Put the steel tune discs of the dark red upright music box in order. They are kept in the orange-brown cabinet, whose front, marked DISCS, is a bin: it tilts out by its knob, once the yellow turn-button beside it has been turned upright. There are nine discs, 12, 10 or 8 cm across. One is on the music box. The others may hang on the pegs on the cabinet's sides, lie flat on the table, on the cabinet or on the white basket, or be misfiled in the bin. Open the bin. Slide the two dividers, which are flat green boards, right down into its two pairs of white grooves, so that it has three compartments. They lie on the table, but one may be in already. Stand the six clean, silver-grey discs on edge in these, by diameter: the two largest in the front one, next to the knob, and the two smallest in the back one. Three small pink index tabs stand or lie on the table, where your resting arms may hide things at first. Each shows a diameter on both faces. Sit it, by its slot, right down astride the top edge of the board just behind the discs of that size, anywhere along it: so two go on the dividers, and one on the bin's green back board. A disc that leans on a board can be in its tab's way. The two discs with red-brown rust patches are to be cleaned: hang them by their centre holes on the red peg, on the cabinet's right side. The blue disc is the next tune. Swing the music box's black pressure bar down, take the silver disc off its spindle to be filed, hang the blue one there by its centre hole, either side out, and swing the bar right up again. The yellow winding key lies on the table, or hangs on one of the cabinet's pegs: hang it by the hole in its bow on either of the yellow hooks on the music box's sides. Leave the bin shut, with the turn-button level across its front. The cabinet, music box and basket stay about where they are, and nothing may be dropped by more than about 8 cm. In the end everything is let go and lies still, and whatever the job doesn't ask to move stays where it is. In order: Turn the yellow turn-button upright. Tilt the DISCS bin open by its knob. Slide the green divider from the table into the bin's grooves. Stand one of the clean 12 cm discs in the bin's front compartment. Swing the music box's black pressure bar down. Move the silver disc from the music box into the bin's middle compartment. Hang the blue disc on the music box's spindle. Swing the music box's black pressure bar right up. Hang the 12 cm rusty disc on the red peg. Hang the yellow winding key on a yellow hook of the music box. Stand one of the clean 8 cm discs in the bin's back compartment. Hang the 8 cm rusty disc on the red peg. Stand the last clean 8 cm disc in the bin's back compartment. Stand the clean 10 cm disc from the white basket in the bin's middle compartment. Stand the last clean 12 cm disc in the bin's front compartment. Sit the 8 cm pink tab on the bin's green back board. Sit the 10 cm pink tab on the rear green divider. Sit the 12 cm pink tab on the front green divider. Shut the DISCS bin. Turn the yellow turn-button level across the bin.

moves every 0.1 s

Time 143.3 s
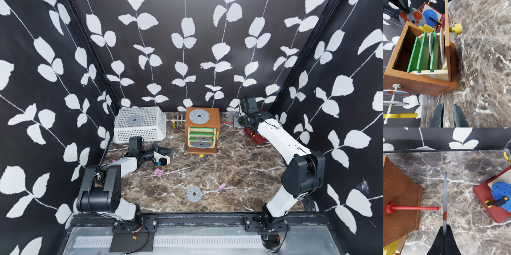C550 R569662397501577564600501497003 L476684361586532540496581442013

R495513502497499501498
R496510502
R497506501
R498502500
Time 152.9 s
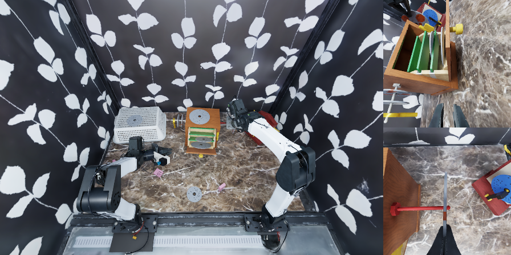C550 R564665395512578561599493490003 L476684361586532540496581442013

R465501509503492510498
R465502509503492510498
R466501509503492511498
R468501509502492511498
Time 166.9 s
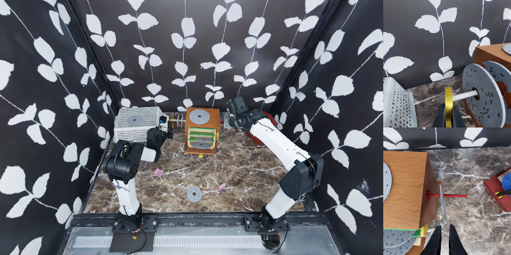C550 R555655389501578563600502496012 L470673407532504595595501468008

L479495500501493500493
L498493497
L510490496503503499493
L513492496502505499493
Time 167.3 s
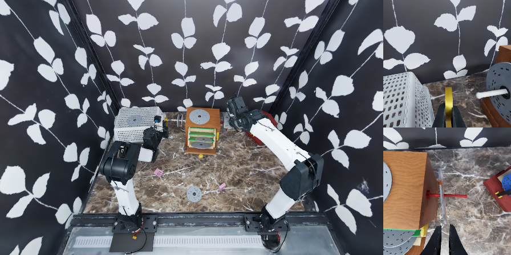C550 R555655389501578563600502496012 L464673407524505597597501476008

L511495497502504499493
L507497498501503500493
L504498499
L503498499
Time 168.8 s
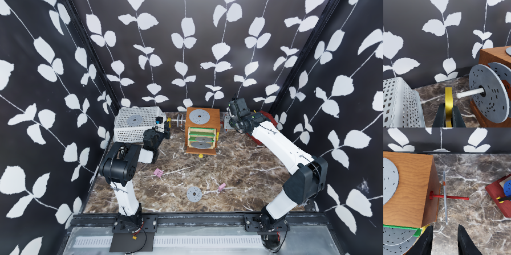C550 R553654388495573568600502505033 L469671403535501594594502465008

R463496481522459501500 L501480462512525500493
R460498476524454500500 L500481453513528502493
R457497476526452500500 L505483447513531504493
R456496476527451501500 L520484443512533508493
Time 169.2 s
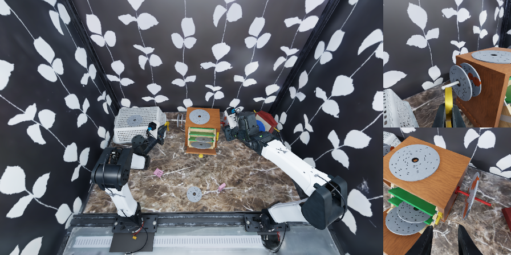C550 R545655378466559573590498544034 L467665390557491582582507444008

R457496475527451501500 L532484442511534510493
R460496472527451501500 L547484445511534513493
R463497470528451501500 L556488447509533514493
R464499466528450501500 L562496448507532515493
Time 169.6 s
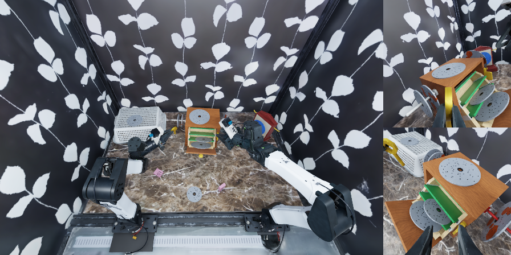C550 R536655371435543563564485576034 L481655373581487557558528423008

R465501464527450501500 L561501449506531515493
R467503463526451501500 L556504450506530513493
R469507463524452500500 L552503451507530512493
R473514466520457500500 L545503455507528510493
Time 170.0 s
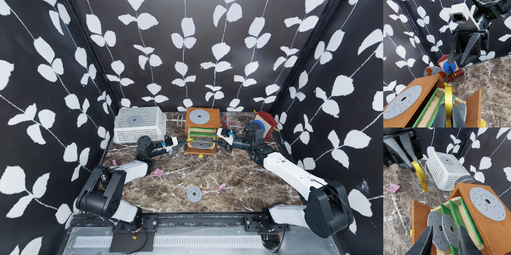C550 R527654362413530539527464589034 L500652354596493525526544414008

R476517469516461500500 L539502459507525508493
R482513476512469501500 L529503469504519506493
R486509482509476501500 L522504477502515505493
R491504487506484502500 L512504489499508504493
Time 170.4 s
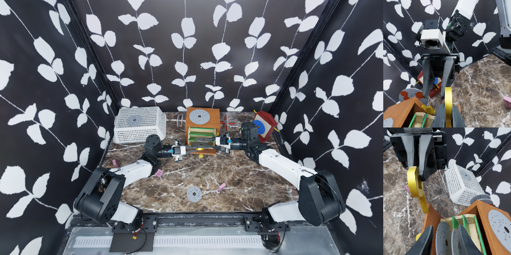C550 R522656357406526519504451587034 L510652343600496504505552415008

R495505490502489501500 L505503497498504503493
R497508492499492501500 L502504502497501502493
R498509494497494501500 L501503504496501502493
R498509495496495501500 L501503504496500502493
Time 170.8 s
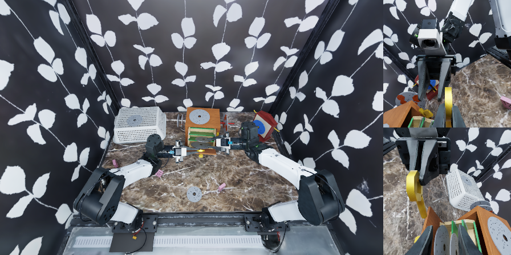C550 R522655356405525516501448585034 L511652342600497502503553415008

R498510496495495500500 L501503505496500502493
R499508496496496500500 L501503504496500501493
R499505497497498500500 L500504503497500501493
R500501498 L500504503
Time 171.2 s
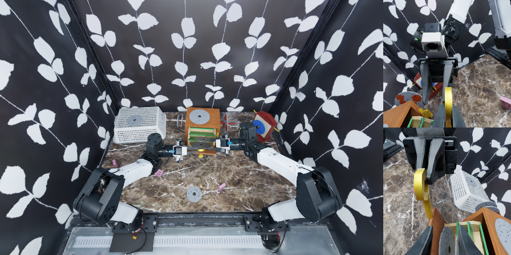C550 R521657355404525512498450587034 L511652342600498501502552415008

L500504503
L501503502
hold
hold
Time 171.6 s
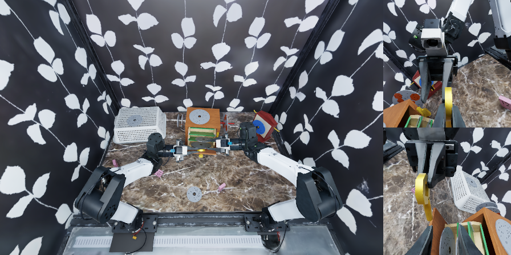C550 R521657355404525511497451587034 L511653343600498501502551414008

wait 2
R497503498500502500500
R494504496
R488509490
R483513484
R479511487500502500500
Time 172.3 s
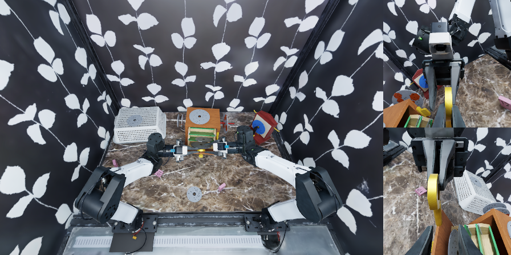C550 R517661351404526510496453588034 L511653343600498501502550414008

R479505494501503500500
R483500502502503501500
R486502504502503500500
R491504505
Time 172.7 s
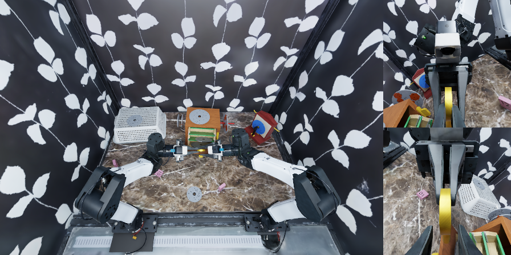C550 R512662349404526510496453588034 L511653343600498501502550414008

R494502504
R497500504
R497499504
R498500503
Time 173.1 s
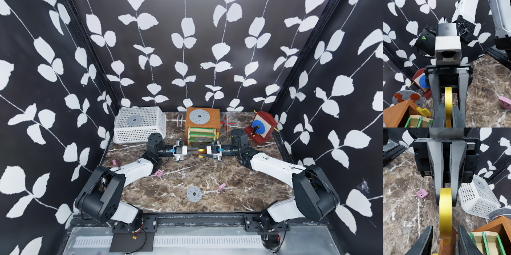C550 R512663350404527511497452588034 L511652343600498501502551414008

R498500503
R498500502
R498501501
hold
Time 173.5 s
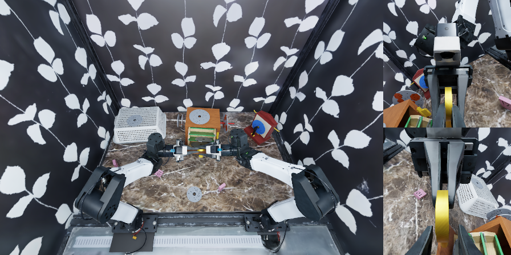C550 R511662350404526512498451587034 L511652343600498501502551414008

hold
hold
hold
R501501499499500500467
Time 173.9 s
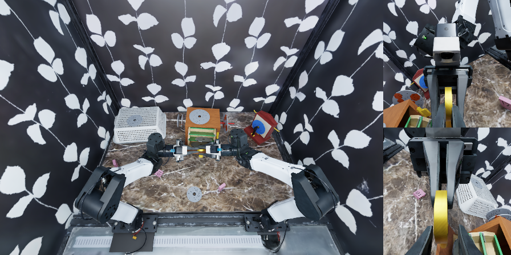C550 R511662350404526513498451587025 L511652343600498501502551414008

R501501499499500500467
R501501499499500500485
R501501500500500500492
R501501500500500500492
R501501500500500500492
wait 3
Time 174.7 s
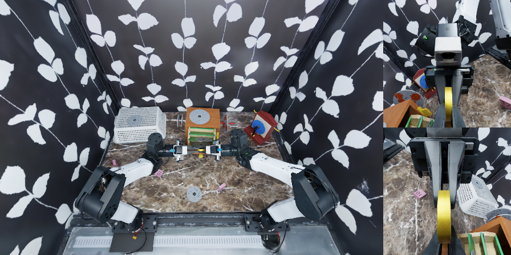C550 R511662350404526512498451587010 L511652343600498502502551414008

hold
L499501497500501500514
L499501496500503500513
R500499501499501500492 L490509499496500502511
R500497503 L480516503494497505500
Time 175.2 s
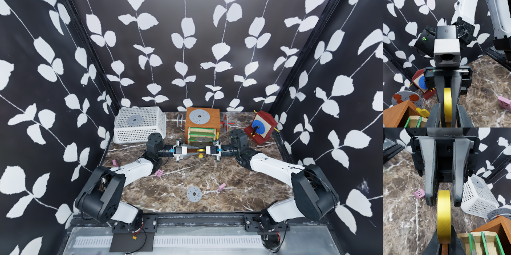C550 R511663350404526512498452588010 L510653343600498501501550413020

R513496505498508502492 L465522509489486510500
R526495506497514503492 L454524510486477514500
R548493506496523505492 L460526506484470519500
R563484507498530507492 L469533505482465523500
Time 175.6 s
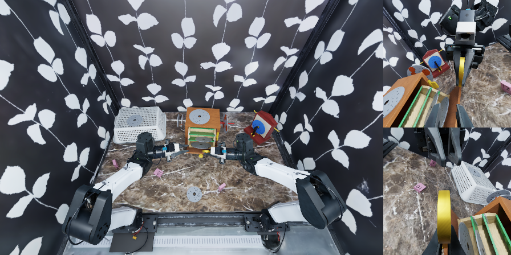C550 R521666350407527524511458590010 L498654347597510523517544412020

R570478508499534509492 L476544504477462525500
R571479509499535510492 L476550505475460527500
R571482510498535510492 L475550505475459527500
R572487509497535511492 L474545505476459526500
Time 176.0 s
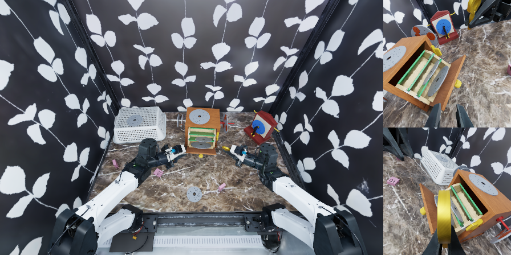C550 R545661352420520557547461580010 L495665346579538548537533413020

R572491506496535512492 L476533506481462523500
R573496504495535513492 L478520507486466520500
R573500502494536515492 L482512507490473515500
R574503501494536516492 L486510506493479512500
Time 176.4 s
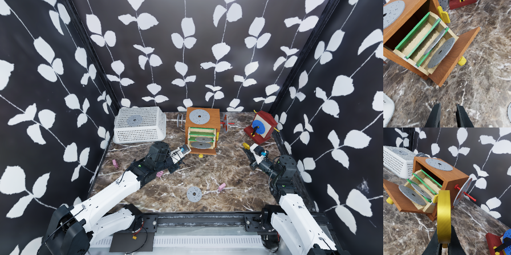C550 R569660353445513583578471556010 L492671347556559559553529420020

R576505499496538517492 L488507505495485508500
R578505497498539518492 L491503504498490505500
R581505499501541517492 L493498504500494502500
R583501500503543515492 L497496503501496500500
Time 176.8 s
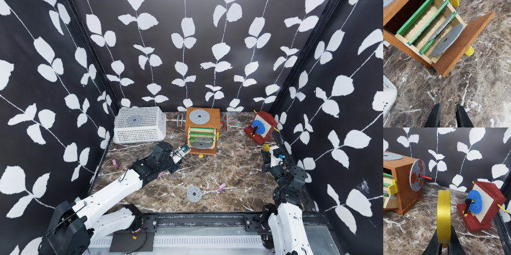C550 R594665353482511598597487519010 L490674347547564561558530424020

R579500507504544511492 L499495502
R577500513505544508492 L499495501
R569507522502542505492 L500495501
R563509527501540501492 L500495501
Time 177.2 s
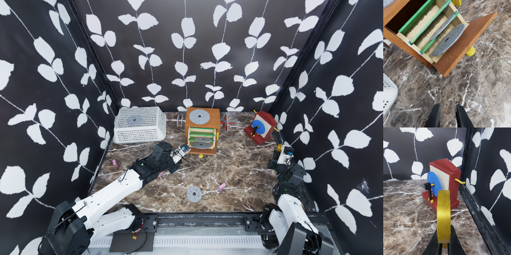C550 R615676357520522596598498480010 L490673348546564562559530425020

R554504535501537496492 L500495500
R551493542503535492492 L500497500
R546482545506532489492
R542480543507530489492
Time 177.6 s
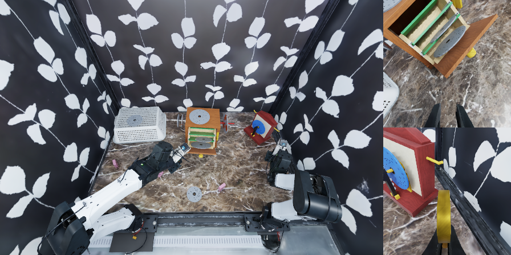C550 R626688370546534582589490455010 L490673348546563562560530426020

R537484538505528490492
R534490534503526491492
R530494533502523492492
R527497534501521493492
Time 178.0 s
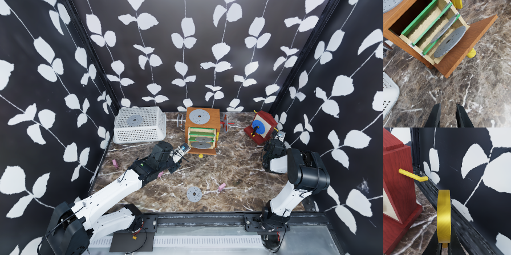C550 R635691382565532569576482438010 L490672348546563562560530426020

R521495529502517494492
R516494524502514495492
R510493512502510497492
R506493506502507498492
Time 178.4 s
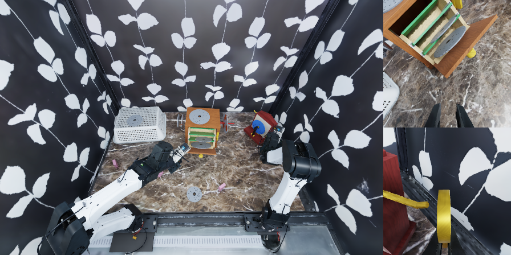C550 R639692389573529562568479430010 L490672348546563562560530426020

R503493502502504498492
R502492503502503498492
R501492504502502498492
R501492504502502498492
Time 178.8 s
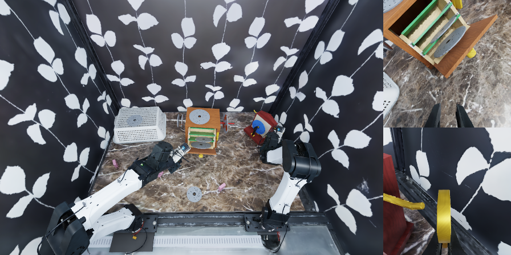C550 R639691389574529560566479428010 L490672348546563562560530426020

R501493504502502499492
R501495503
R500497502
hold
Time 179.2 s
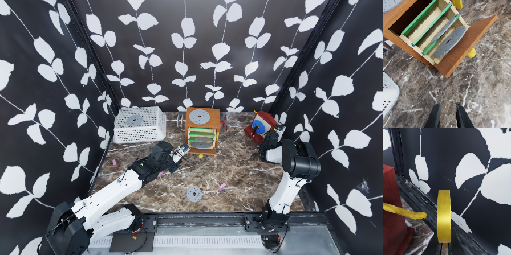C550 R640690389576527560565479427010 L490672348546563562560530426020

hold
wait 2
R498501501
R496502502
R495503503
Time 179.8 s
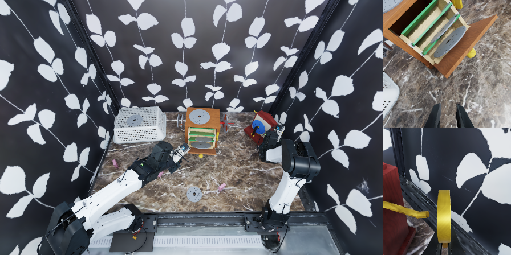C550 R639690390576527560565479427010 L490672348546563562560530426020

R495504503
R497503501
hold
hold
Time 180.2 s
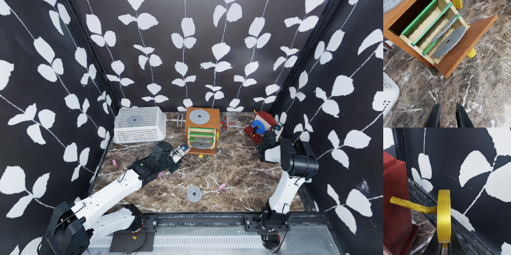C550 R638691391575527560565479427010 L490672348546563562560530426020

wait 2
R500500503
R500501506
R498502508
R496503508
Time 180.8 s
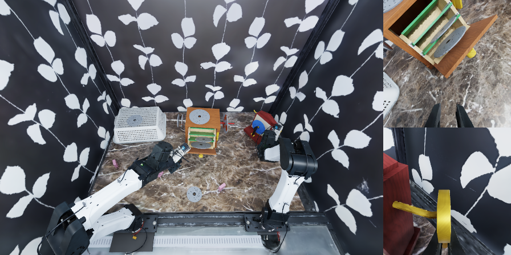C550 R638691392575527560565479427010 L490672348546563562560530426020

R495503507
R496504507
R496503508
R497503508
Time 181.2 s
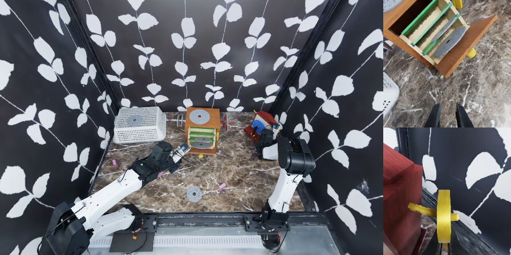C550 R636692395575527560565480427010 L490672348546563562560530426020

R497505506
R497506505
R498506502
R499504501
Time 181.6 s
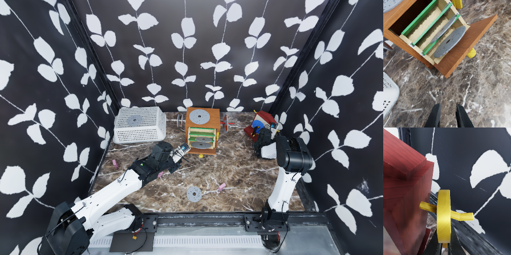C550 R635693396575527560565479427010 L490672348546563562560530426020

hold
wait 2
R500500500500500500514 L496497512499493497500
R501500499500500500508 L493493524498485494500
R499500496500500500505 L488489541496476491500
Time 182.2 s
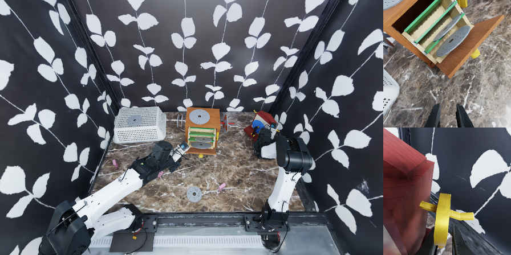C550 R635693396575527560565479427019 L488673350543564564565527429020

R497499494 L485483556496469489500
R492498489500501500500 L483476564497465487500
R487497484 L482475565497464486500
R481493480 L482477563497465486500
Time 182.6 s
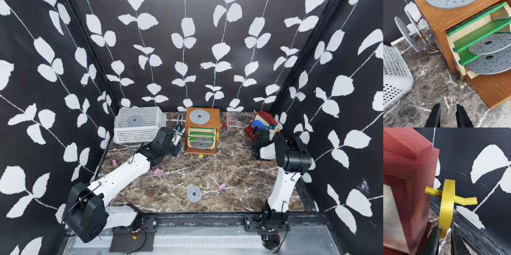C550 R632695394575528559565478428017 L484668369527563573586517453020

R477486478 L481480562496465486500
R480481480 L483484555496468488500
R483484482502500500500 L483487549495471490500
R492490486 L486491537496478492500
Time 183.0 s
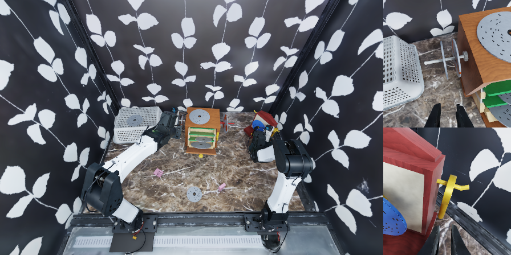C550 R625691391575527561566479428017 L480661388513561578598505480020

R498495489 L488494529496482494500
R500497492 L490500515496488497500
R500497492 L493503507496493499500
R500497493 L494506502497496501500
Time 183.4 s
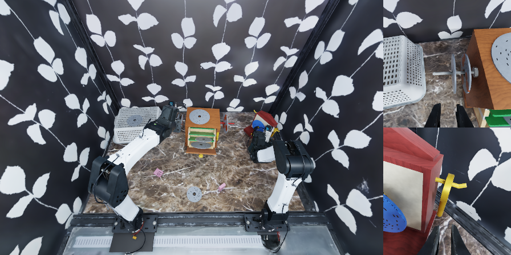C550 R625691390575527560566479427017 L479659393508562578599501490020

R500497493 L495505502497497501500
R500496495 L495504502498497501500
R500496497 L496504502498497501500
R500498499 L496503502498498501500
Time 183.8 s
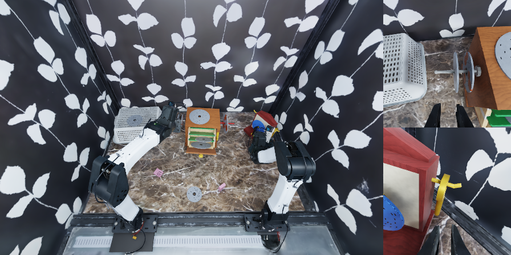C550 R625690388575527560566479427017 L478660393506563577600501491020

L498502502
hold
hold
hold
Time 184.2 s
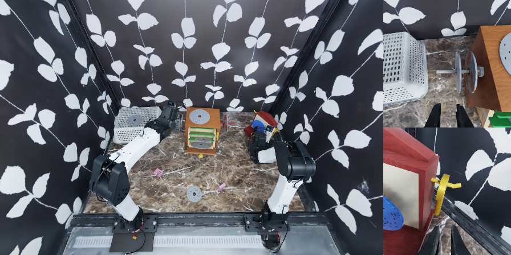C550 R625690388575527560565479427017 L477661393505564577600501492020

hold
L504500503501500499500
L508501506
L514505510
L519507513
L516508514
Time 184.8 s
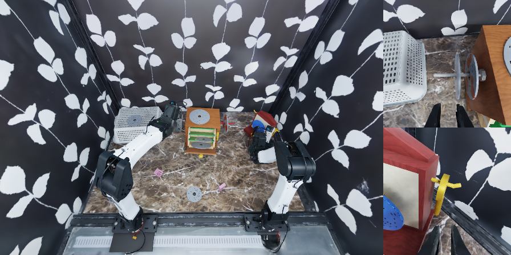C550 R625690388575527560565479427017 L479664396504565576600502494020

L514507515503501499500
L509505516503501498500
L508504517504501498500
L507505517503501498500
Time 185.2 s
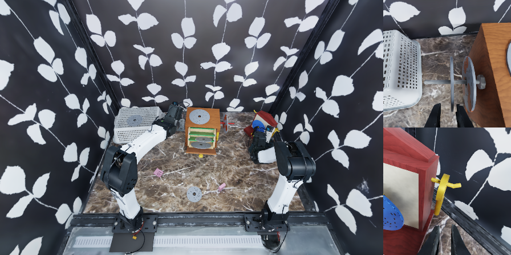C550 R625690388575527560565479427017 L482668400504565576600502494020

L506507517503501499500
L504504513502501499500
L503500508503501499500
L504496505503502498500
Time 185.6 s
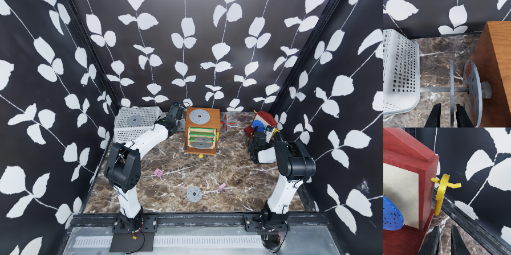C550 R625690388575527560565479427017 L482671403503565576600502494020

L504494504503502498500
L504495503502502499500
L504496502502502499500
L503496502
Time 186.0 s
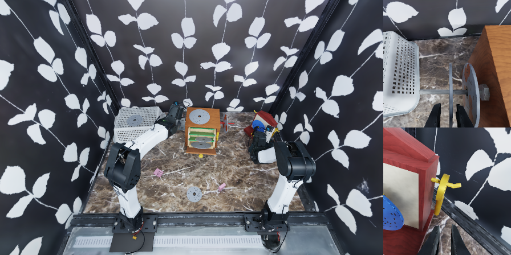C550 R625690388575527560565479427017 L482670404504564576600501494020

L503497501
L502498500
hold
hold
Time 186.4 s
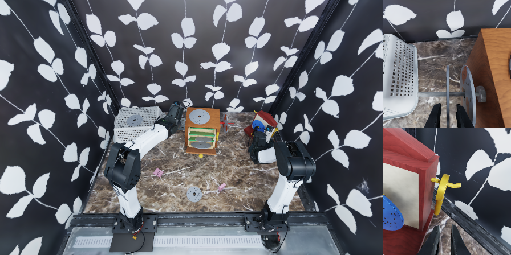C550 R625690388575527560565479427017 L483669404505564577600501493020

hold
L500500499500500500480
L499500499500500500480
L499500499500500500494
